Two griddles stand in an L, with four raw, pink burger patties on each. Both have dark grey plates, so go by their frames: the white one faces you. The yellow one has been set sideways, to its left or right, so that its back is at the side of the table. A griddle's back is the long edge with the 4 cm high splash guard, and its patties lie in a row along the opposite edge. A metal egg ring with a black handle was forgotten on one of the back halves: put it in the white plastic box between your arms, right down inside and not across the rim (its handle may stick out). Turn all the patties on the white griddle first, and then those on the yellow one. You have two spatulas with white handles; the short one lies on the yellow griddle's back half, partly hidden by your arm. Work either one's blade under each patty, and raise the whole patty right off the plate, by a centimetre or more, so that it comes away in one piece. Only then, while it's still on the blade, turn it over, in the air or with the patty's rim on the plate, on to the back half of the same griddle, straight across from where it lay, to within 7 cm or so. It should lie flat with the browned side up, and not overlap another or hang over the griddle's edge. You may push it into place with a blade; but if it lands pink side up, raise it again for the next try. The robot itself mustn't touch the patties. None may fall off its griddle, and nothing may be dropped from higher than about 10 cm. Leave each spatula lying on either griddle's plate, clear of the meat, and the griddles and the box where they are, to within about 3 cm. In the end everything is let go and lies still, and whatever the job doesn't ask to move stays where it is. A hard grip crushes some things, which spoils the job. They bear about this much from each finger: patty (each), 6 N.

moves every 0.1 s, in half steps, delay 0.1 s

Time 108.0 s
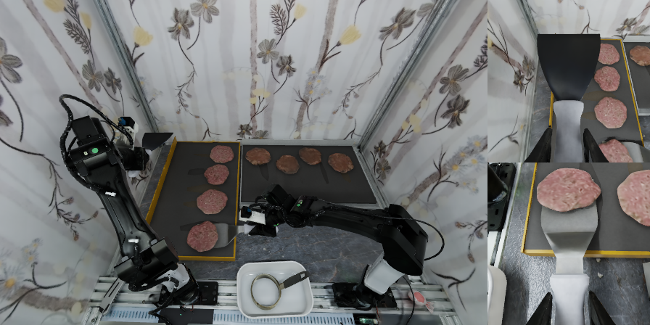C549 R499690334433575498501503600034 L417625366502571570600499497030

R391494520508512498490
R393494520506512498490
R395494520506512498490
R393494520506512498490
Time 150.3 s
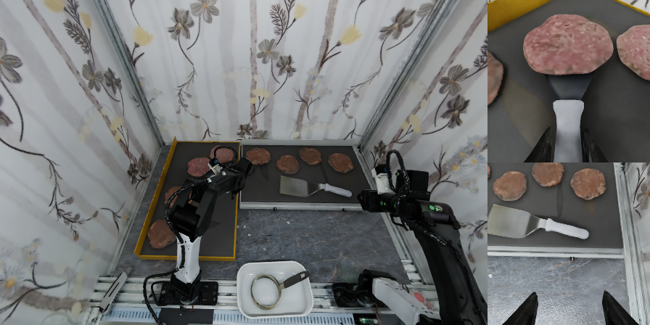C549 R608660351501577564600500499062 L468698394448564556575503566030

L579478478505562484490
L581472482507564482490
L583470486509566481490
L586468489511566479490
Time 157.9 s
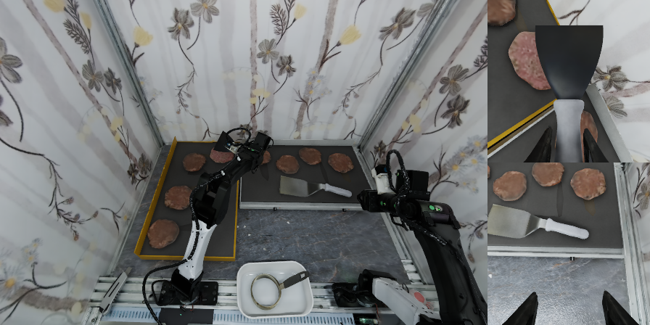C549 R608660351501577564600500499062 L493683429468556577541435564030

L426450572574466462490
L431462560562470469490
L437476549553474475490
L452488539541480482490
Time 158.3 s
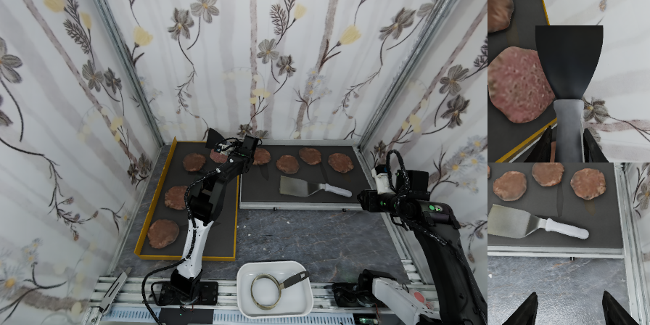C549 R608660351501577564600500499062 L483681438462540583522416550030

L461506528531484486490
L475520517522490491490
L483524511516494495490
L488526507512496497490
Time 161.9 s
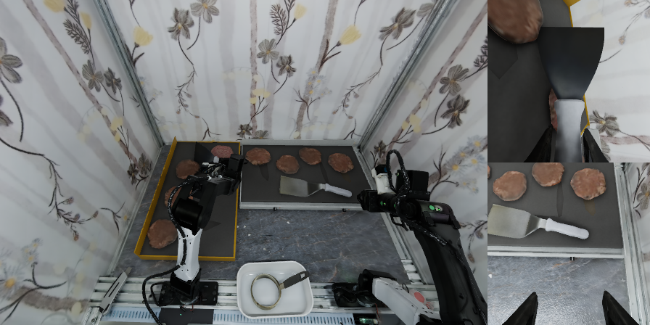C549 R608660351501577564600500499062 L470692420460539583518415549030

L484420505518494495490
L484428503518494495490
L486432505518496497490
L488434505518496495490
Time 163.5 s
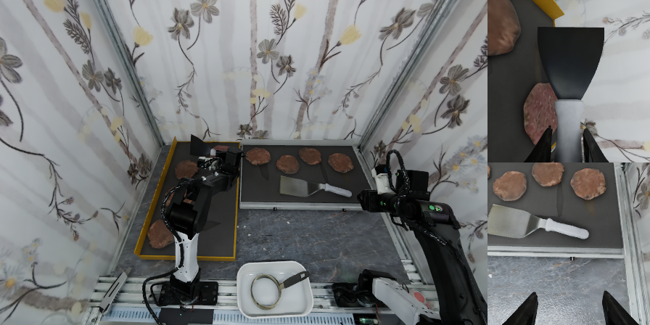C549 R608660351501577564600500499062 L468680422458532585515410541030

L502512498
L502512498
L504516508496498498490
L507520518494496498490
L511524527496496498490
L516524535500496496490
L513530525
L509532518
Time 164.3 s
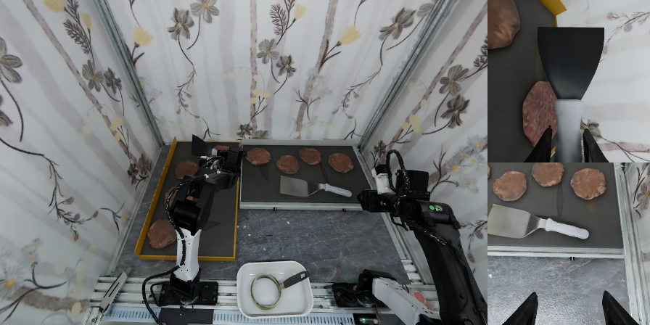C549 R608661351501577564600500499062 L469684425458534584515411543030

L505532512
L505532510
L502528508
L502530504
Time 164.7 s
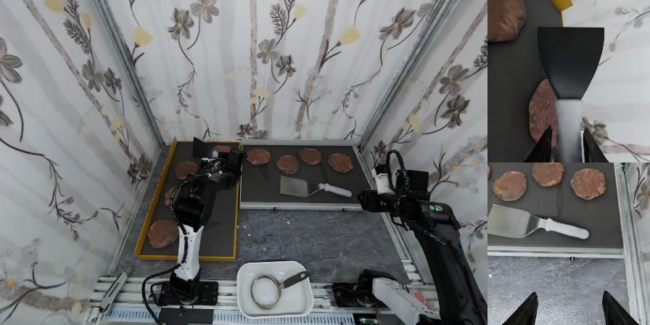C549 R608661351501577564600500499062 L469688426458534584514411543030

L502530502
L502530500
L495528490
L491526482
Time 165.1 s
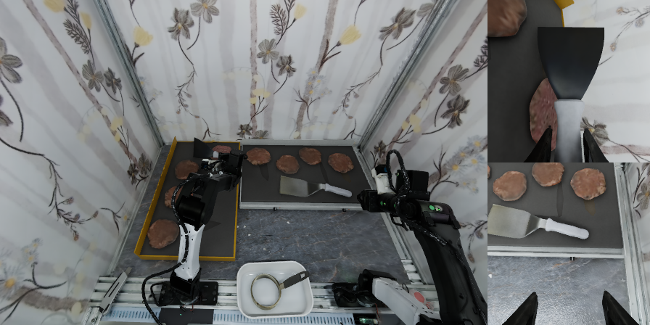C549 R608661351501577564600500499062 L469690427458533584514410542030

L487524473
L488512471
L484510463
L480510457
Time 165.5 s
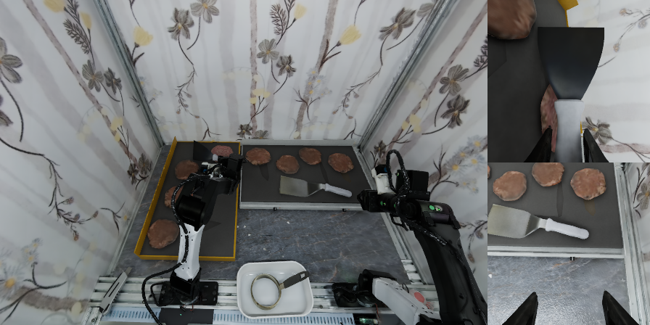C549 R608661351501577564600500499062 L468692423458532585515410541030

L478510455
L476508455
L474510455496498498490
L472510455496496498490
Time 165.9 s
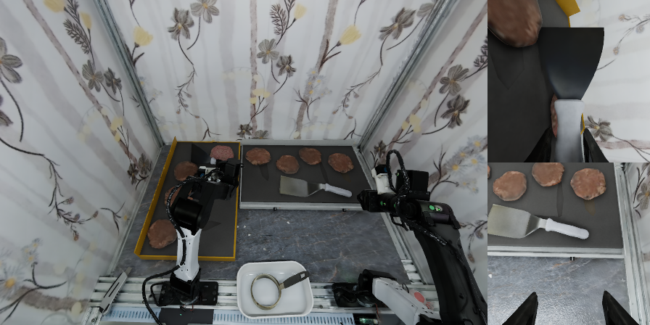C549 R608661351501577564600500499062 L466692417459531586515410540030

L470510456494496498490
L468512458494494496490
L468512462494494496490
L470514466494494496490
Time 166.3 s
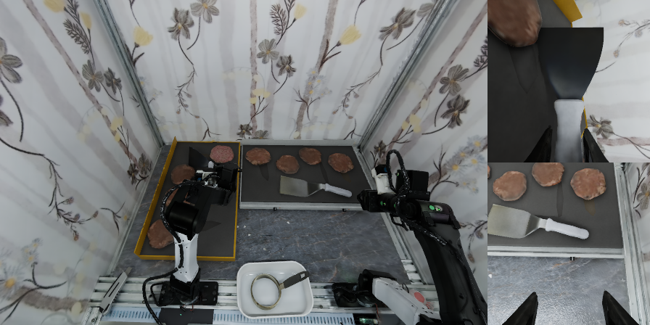C549 R608661351501577564600500499062 L464692412459531586516410541030

L472518469492494498490
L474522471490494499490
L481516487486494501490
L490508503484494503490
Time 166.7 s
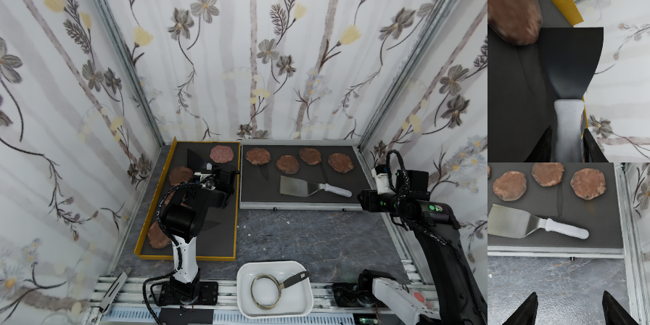C549 R608661351501577564600500499062 L463692409459532586516410541030

L492490508484494503490
L494472508486494501490
L497444512496494498490
L499418516506494494490
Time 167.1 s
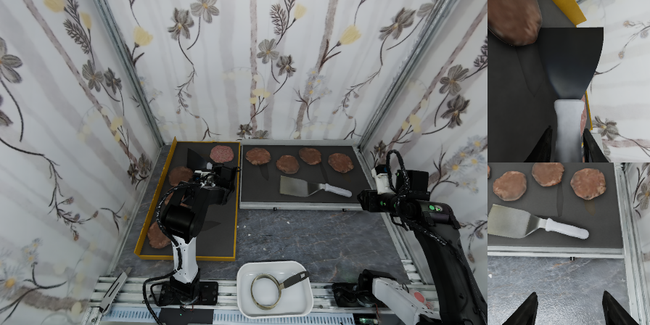C549 R608661351501577564600500499062 L463691410458537583517414547030

L499422514510496493490
L497440510510496495490
L496466504506496496490
L494480502
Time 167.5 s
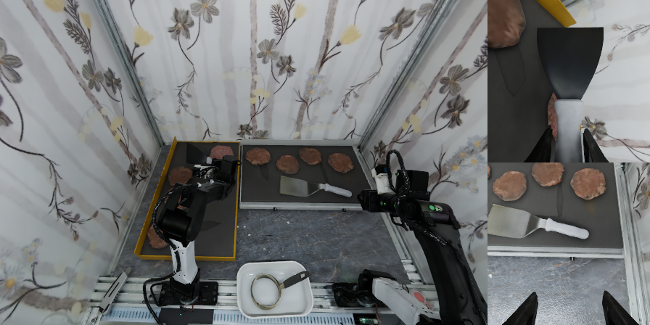C549 R608661351501577564600500499062 L463684412458535584516412545030

L494480502
L496478504504496498490
L496476504506496498490
L496478504506498498490
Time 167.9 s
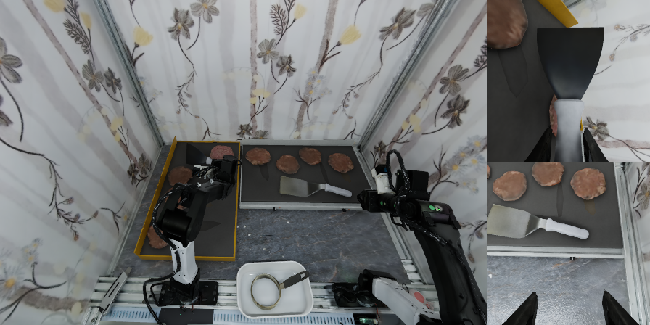C549 R608661351501577564600500499062 L463684412458536583515412545030

L496484502
L498490500
L500496500
hold
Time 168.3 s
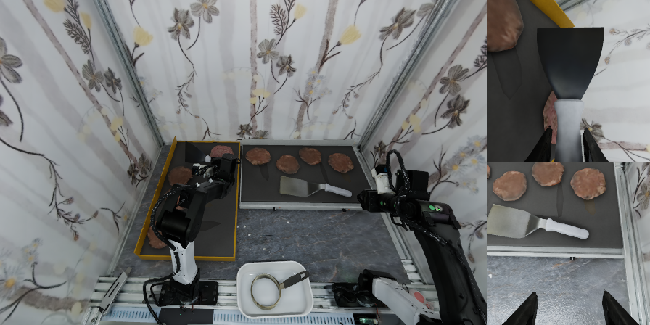C549 R608661351501577564600500499062 L462682413457534584514411544030

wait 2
L506492494488506507490
L511482485479512515490
L528492468465530528490
L548508455456548538490
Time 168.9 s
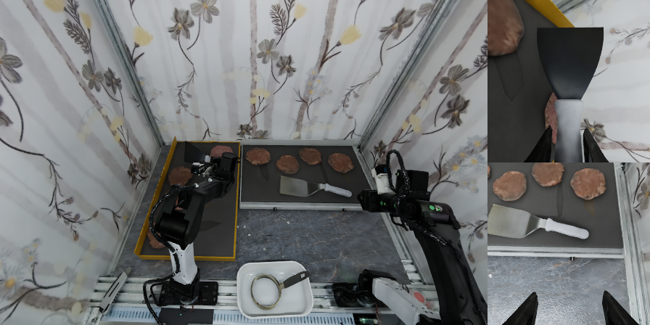C549 R608661351501577564600500499062 L462679411457536583517413547030

L555540443446556545490
L562570433439562549490
L556590425433562554490
L550594423431562554490
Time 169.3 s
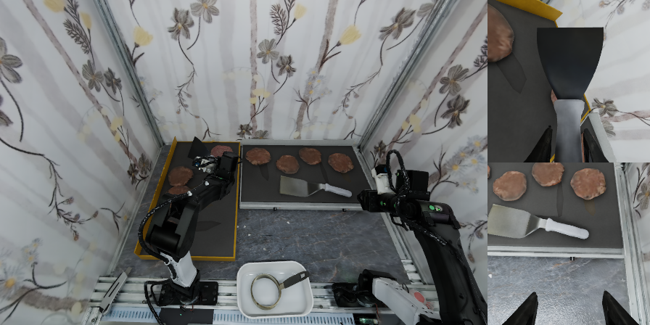C549 R608661351501577564600500499062 L469678404470547583547431556030

L544582424433562552490
L542574424433562552490
L540566426435562550490
L540558430437562549490
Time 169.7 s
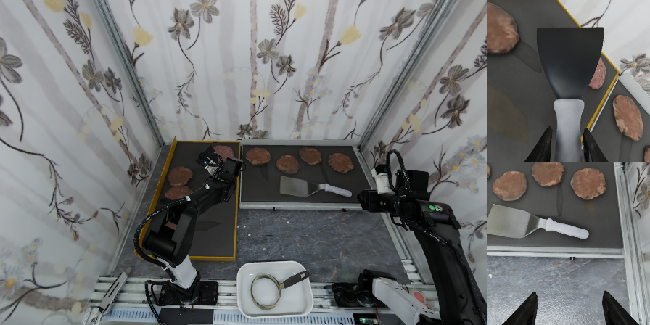C549 R608661351501577564600500499062 L474685395477561576572458556030

L541540440440560547490
L541530448444558545490
L540526460452550537490
L534536468458542532490
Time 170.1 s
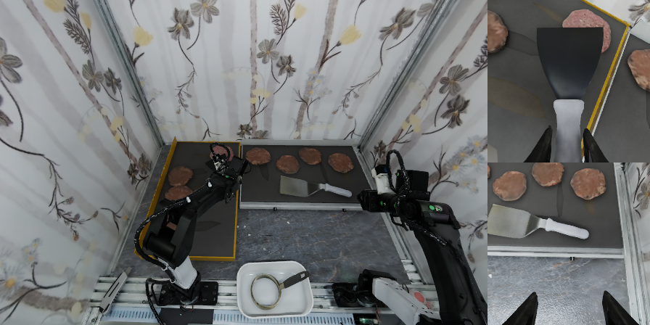C549 R608661351501577564600500499062 L480684389483573566592488538030

L529546476465530524490
L523548483471522518490
L517544487479514511490
L513538489482510509490
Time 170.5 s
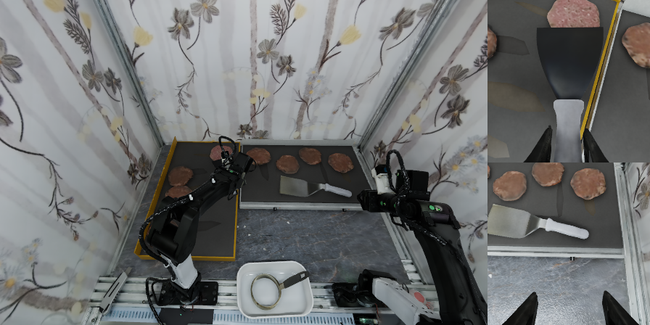C549 R608661351501577564600500499062 L483685388483577561596497529030

L511538489484508507490
L509538489486508505490
L509540489486506505490
L509540489486506505490
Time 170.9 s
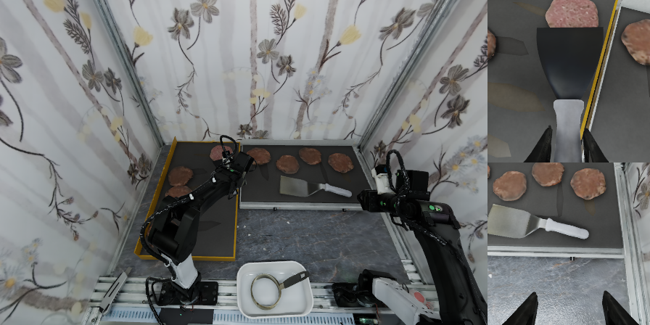C549 R608661351501577564600500499062 L483685388483578560596499528030

L507536490488506505490
L506524492490504503490
L502510494
L500504496
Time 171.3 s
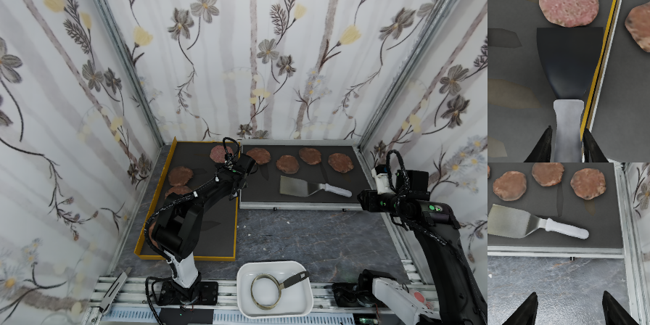C549 R608661351501577564600500499062 L485689386483581556597502525030

hold
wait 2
L496506500502500500490
L494512500506500500490
L494518502
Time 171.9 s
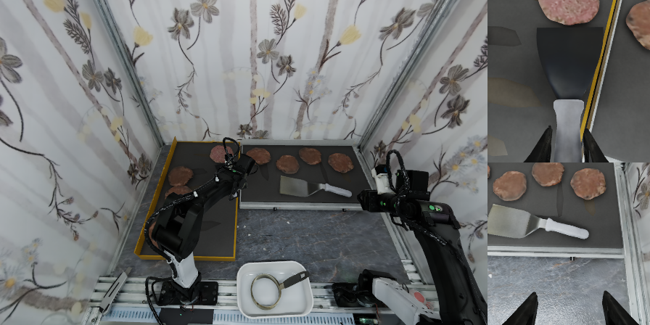C549 R608661351501577564600500499062 L485690386484581557597502525030

L492520502
L494516508504500498490
L495518512
L495524512500500500490
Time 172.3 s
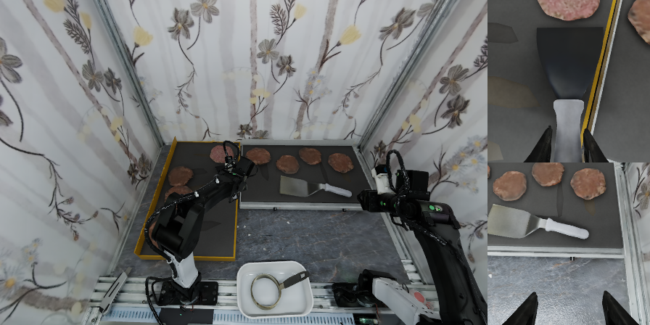C549 R608661351501577564600500499062 L485692386484581557597502524030

L489530511496500500490
L485528513492500500490
L483520515490498499490
L485510523490498499490
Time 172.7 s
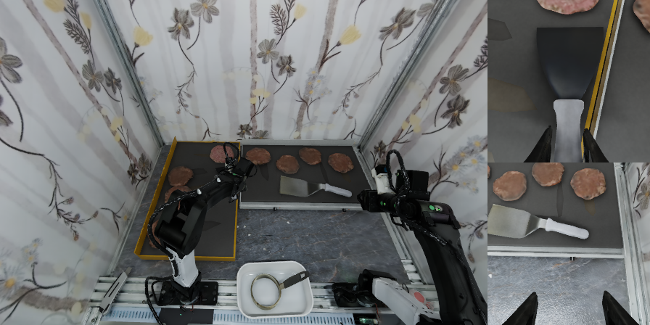C549 R608661351501577564600500499062 L484696388485582555597502524030

L485510525488500499490
L483510523486500499490
L483510521484500499490
L483512525484500499490
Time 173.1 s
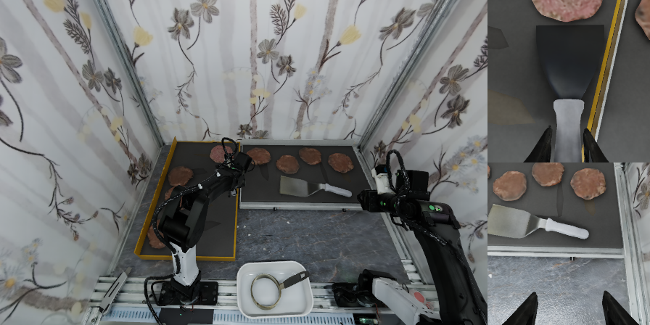C549 R608661351501577564600500499062 L483695393485584552597502524030

L482514529486500499490
L480514531488500499490
L478512533492500500490
L474512543492500500490
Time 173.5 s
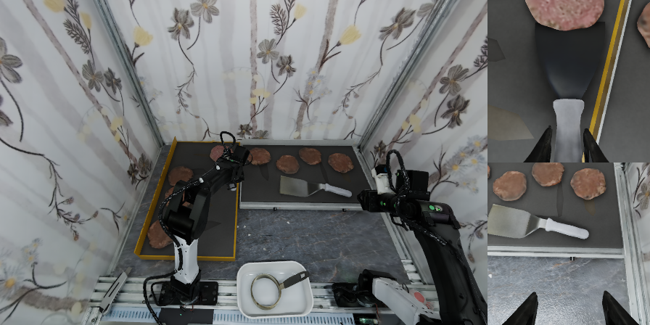C549 R608661351501577564600500499062 L482695399486586549597502524030

L471512554492500500490
L468510570494500500490
L464508578
L464506580
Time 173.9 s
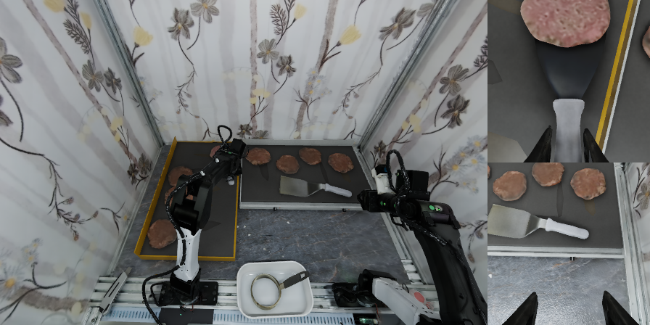C549 R608661351501577564600500499062 L479696410486587548597502524030

L466504576
L471504566
L477502555498498500490
L483496553506498500490
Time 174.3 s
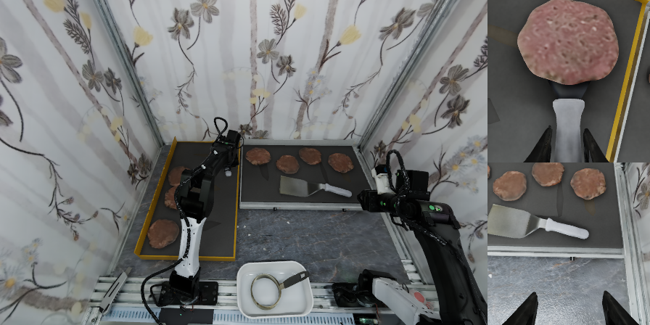C549 R608661351501577564600500499062 L476697422486587547597502524030

L485490555512498499490
L490486547526496501490
L492482542540496502490
L492480532548496503490
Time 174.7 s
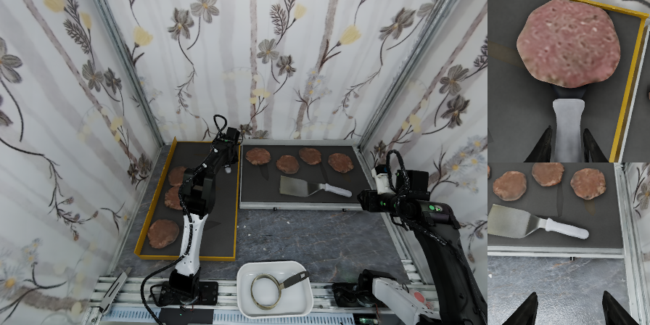C549 R608661351501577564600500499062 L475700427485585551597502524030

L493466520552496505490
L493458510548496507490
L492456500543496510490
L488458493528496508490
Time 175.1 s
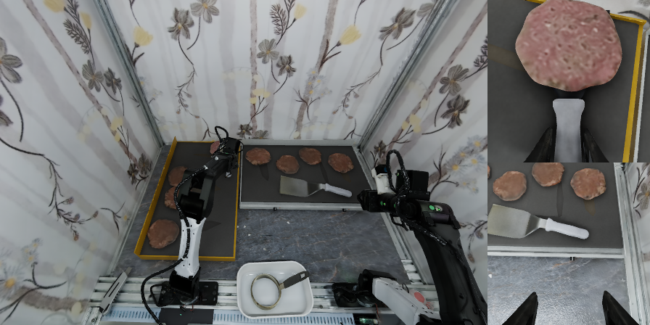C549 R608661351501577564600500499062 L475703426483575565597501524030

L487460487514496507490
L487464491508496504490
L490464495508496504490
L490464495508496504490
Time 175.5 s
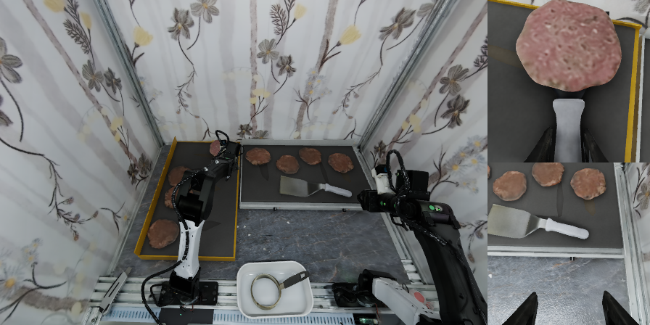C549 R608661351501577564600500499062 L475702425482572567597502524030

L490464495508496504490
L490464495508496504490
L490464495508496502490
L490464499510496501490
L494464506510498499490
L499466512512498499490
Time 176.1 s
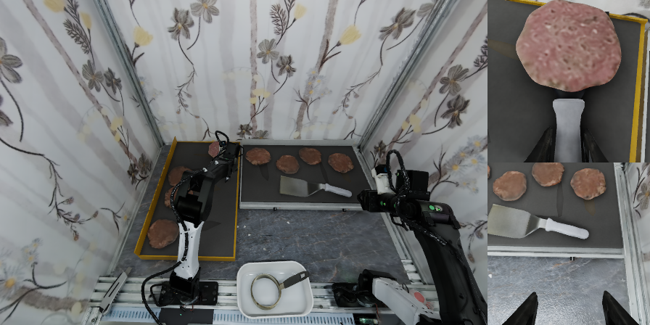C549 R608661351501577564600500499062 L473701422480573566597504525030

L501476514510500497490
L501486512508500498490
L503492510
L502496506
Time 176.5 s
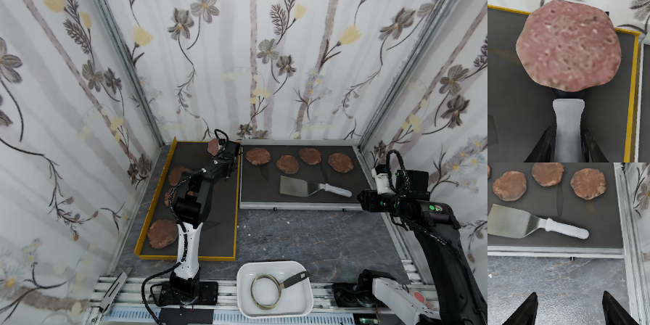C549 R608661351501577564600500499062 L473699423480570568597503526030

L502498504
hold
hold
hold
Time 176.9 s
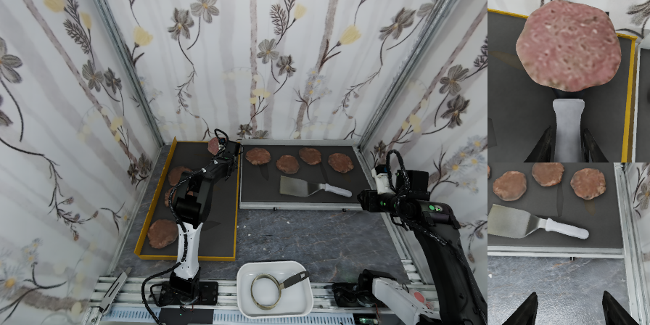C549 R608661351501577564600500499062 L474698424480569569597502526030

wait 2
L511510485486508495490
L521516473473514489490
L533506472467522482490
L541488482469526476490
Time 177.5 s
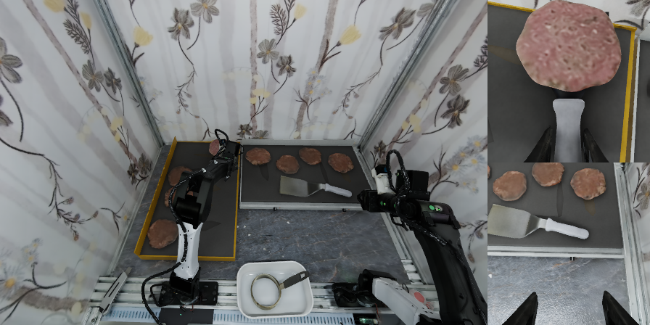C549 R608661351501577564600500499062 L476700421485575564598501521030

L536478502482522467490
L525482515492518462490
L509506512498512462490
L501518510502508462490
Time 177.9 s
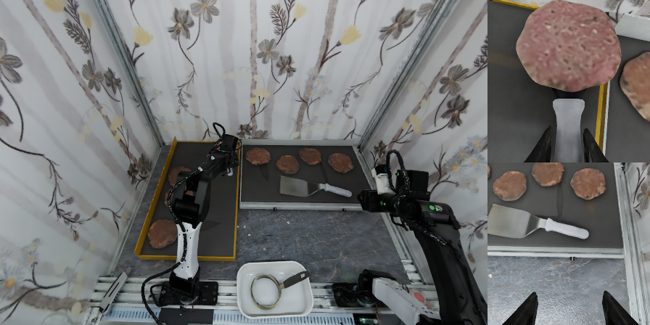C549 R608661351501577564600500499062 L479696423500579562598489513030

L496518504502506460490
L492514496500504458490
L496496498504504460490
L498490500504502462490
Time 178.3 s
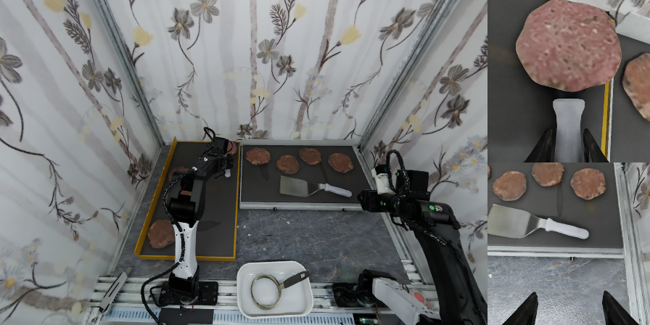C549 R608661351501577564600500499062 L476699423515577562595472512030

L502478504507504452490
L506468506511504441490
L506456500512504427490
L506450494510504419490
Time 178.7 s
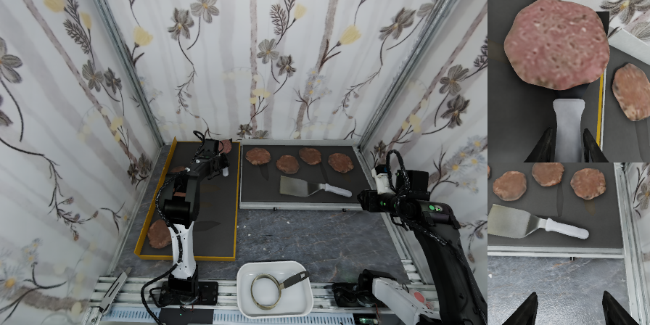C549 R608661351501577564600500499062 L474697423529569566587452512030

L499430488505508410490
L491414484501512404490
L473390483501514400490
L461376484503516402490
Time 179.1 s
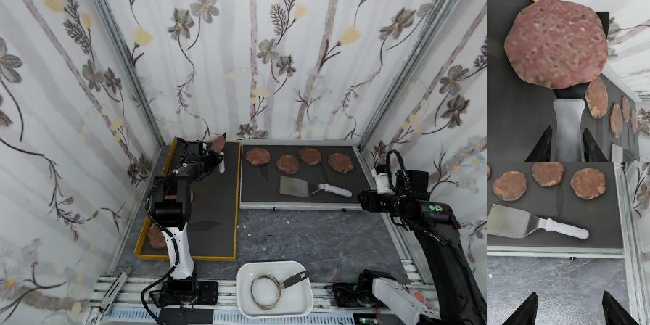C549 R608661351501577564600500499062 L468687423552550569559420514030

L449382481503518408490
L443394475501520414490
L438426471496518432490
L434456469489518449490
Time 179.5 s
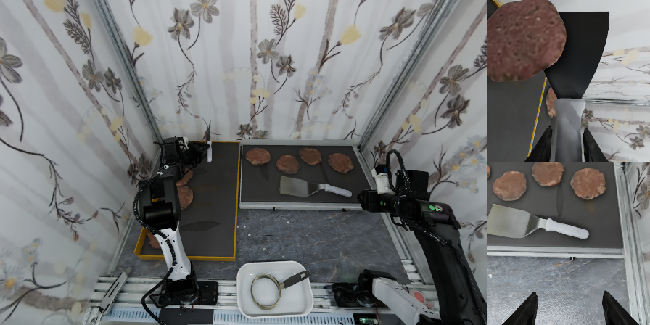C549 R608661351501577564600500499062 L454669424565522573523403508030

L440486473484516469490
L445504479483514481490
L471508488486512495490
L493518490484512503490
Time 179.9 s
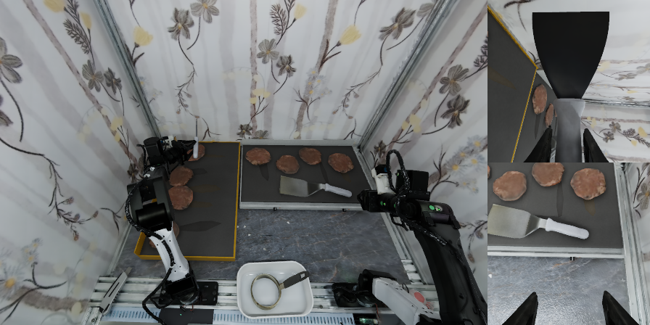C549 R608661351501577564600500499062 L442663422566516574514401509030

L521540487481516519490
L535552482482516535490
L549556483485518551490
L557556481487520563490
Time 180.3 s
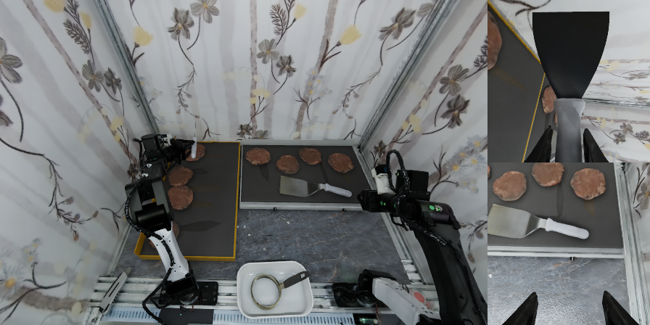C549 R608661351501577564600500499062 L444666422564530571530406513030

L557550481492520571490
L551544481494518574490
L543546478496518574490
L537548476496516574490
